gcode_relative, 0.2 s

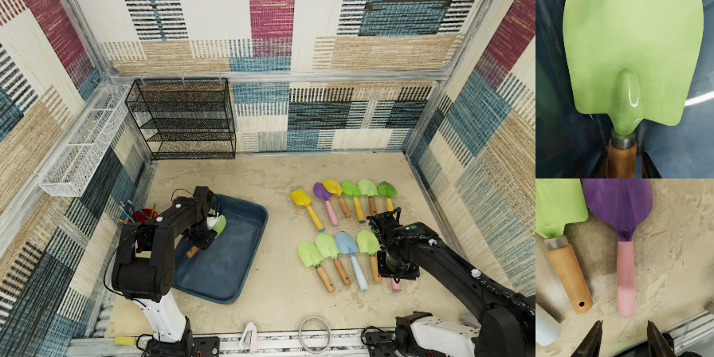R 174 -314 76, 4 -31 -95, -22 -93 29, 41. L 313 295 23, 5 16 -99, -50 -85 -16, 30. Camera -116 64 876, 64 -1 -77, -3 -100 -1

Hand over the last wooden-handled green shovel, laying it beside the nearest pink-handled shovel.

T1 G91 G1 X0.0 Y0.0 Z0.0 A0.0 B0.0 C0.0 S41.6
T2 G91 G1 X-0.2 Y0.1 Z-0.6 A0.0 B0.0 C0.0 S29.6
